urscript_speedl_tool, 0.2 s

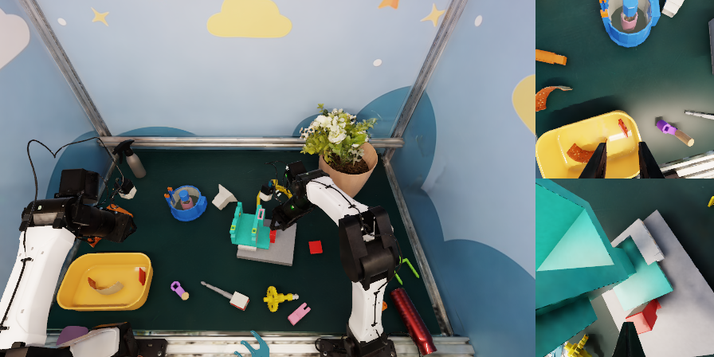R 22 799 454, -54 83 -11, 58 46 67, 0. L -370 667 376, 11 91 41, 96 0 -26, 30. Camera 898, 0 77 63, 100 0 0

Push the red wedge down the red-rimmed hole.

speedl(in_tool([-0.005, 0.010, 0.011, 0.04, 0.00, 0.02]), a=5) # right
rq_move(255) # right
speedl(in_tool([0.000, 0.000, 0.000, 0.00, 0.00, 0.00]), a=5) # left
rq_move(176) # left
